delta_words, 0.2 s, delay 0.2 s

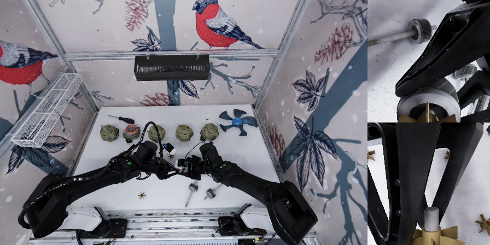R -19 753 341, -82 54 19, 7 -23 97, 44. L -51 741 328, 78 62 12, 51 -50 -70, 32. Camera 880, -1 77 64, 100 1 0

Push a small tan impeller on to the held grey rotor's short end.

R left 1 up 4 away 1 tipaway 1 ccw 1 tipleft 1 close 44 L left 2 up 4 away 2 tipaway 1 close 8
